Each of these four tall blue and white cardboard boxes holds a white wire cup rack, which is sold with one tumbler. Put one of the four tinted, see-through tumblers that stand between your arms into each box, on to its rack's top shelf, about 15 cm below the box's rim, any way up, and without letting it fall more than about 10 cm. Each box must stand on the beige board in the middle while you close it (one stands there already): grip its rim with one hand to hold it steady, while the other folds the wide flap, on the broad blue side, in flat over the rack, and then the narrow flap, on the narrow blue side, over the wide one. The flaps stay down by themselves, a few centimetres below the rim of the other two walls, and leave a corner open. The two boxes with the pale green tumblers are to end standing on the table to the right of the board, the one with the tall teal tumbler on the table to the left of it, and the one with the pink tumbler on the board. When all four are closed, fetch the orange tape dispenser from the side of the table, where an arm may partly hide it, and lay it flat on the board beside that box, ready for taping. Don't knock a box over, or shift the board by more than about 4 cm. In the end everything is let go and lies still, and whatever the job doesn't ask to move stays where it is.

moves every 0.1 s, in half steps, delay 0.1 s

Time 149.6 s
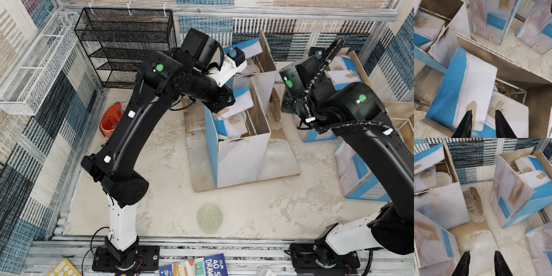C556 R561621369520557579597499477026 L515626369558573536556497417026

R594474500518546499500 L544408437533536478500
R596480498516546497500 L552418440530536476500
R594482496516546497500 L552430444528534476500
R596484496516546495500 L556438444526534476500
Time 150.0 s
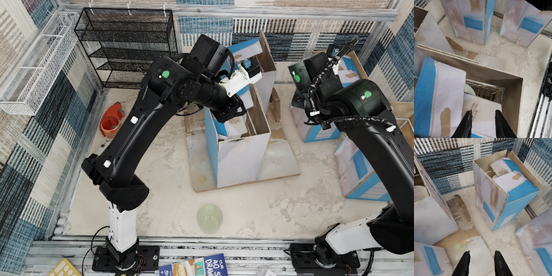C556 R571620371534555577592500460026 L523625359563573527541499409026

R604486495516550495500 L557452448525534478500
R610488495516552493500 L555460458525532478500
R592484494516546495500 L540456473522524476500
R592484496516546493500 L529452488522516474500
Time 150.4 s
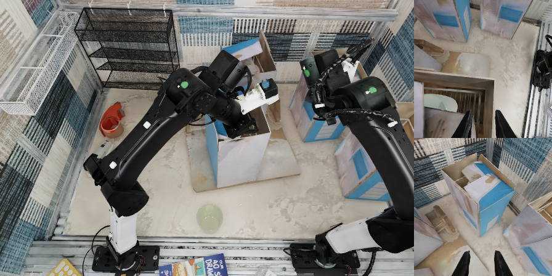C556 R587622372551553568580500440026 L531634349563577514524498403026

R594486498515548491500 L520446497522512474500
R580488499513542491500 L514434501522508472500
R582494503511544489500 L512422501522508470500
R586494504511546489500 L510414503524506468500
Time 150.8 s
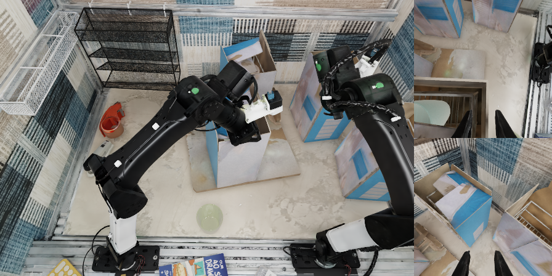C556 R596622372561551560570500429026 L532638348561578512522498402026

R576492501511540489500 L510412501522506468500
R578488501513542489500 L508412501522504470500
R582484499515544489500 L508414503522504470500
R598486500513552487500 L508420503520504473500
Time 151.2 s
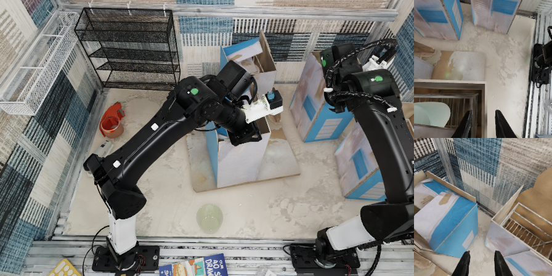C556 R606625374571550549557499418026 L533637348563576512521499402026

R602486499513554485500 L508434505517504477500
R594484496513552485500 L511462509511502485500
R592484490511550483500 L513486513505500492500
R587482488511548483500 L509498511
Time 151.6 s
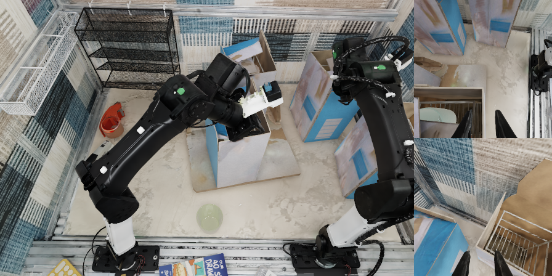C556 R620627376582548532537499407026 L533628347571568516518504402026

R585484488509546483500 L505504508
R579488489509544481500 L502508506
R577490487507542482500 L502510504
R571492485505540482500 L502510502
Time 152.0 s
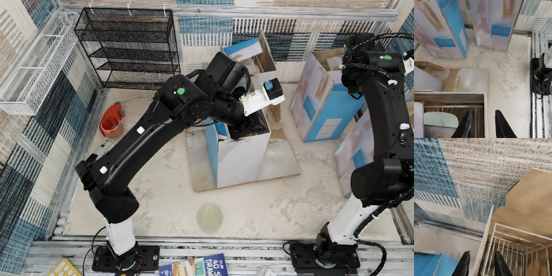C556 R633630377588545515517500401026 L534626348573566517518505402026

R567492488505538482500 L502508502
R561492488505536482500 L504518504
R555496486503532482500 L506526504
R545492485501526484500 L506544502495498508500
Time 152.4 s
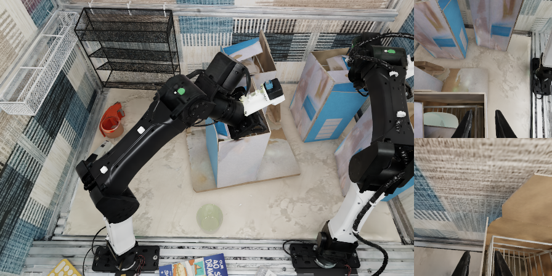C556 R641632379590544503503501400026 L534627348573566517518505402026

R535488482501520484500 L506552500493498511500
R527482482501516484500 L502546500495498508500
R523478482501514484500 L504542500497498508500
R521480485499514484500 L502536498498498506500
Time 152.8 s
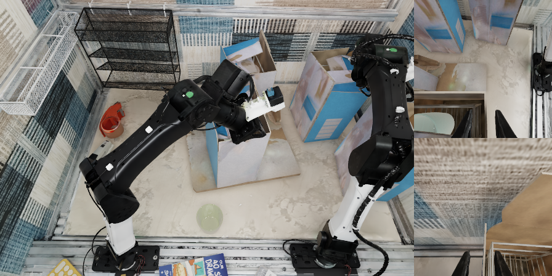C556 R645634378590543498497501400026 L535635348569571514518502402026

R519480487499512484500 L502522498
R517480487499512484500 L502520498500498502500
R515480485499510484500 L500510496
R517478485499510484500 L500506496
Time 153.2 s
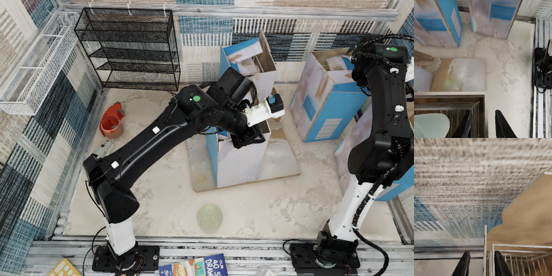C556 R646635379590543496495501400026 L536641349567573512518500402026

R517480485499510484500 L500508494502498500500
R517480485499510484500 L497502492
R513482487499508486500 L495490492
R511484491497508488500 L493486492
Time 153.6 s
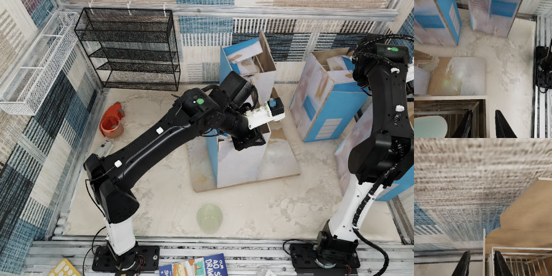C556 R647634378591541495493502400026 L537644349567574512518500402026

R509486491497506488500 L491486493
R508488493497506490500 L491488493
R505490492500504494500 L491488491
R504494494 L493486492
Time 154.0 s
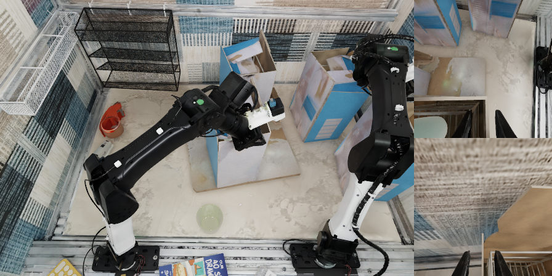C556 R648632378592538492491502400026 L537644349567573512518500402026

L496490496
hold
L498504502
L500504502
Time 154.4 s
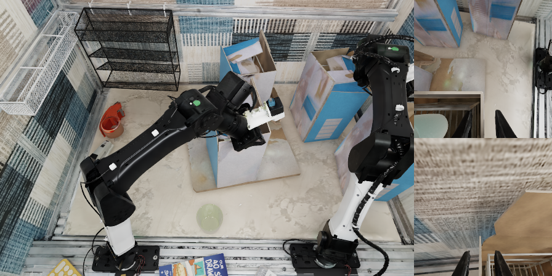C556 R648632377593536491490501401026 L536642348568572514519501402026

L500504502
hold
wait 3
R498502502500498500508 L500502500498500502473
R498502502500498500508 L500502500498500502473
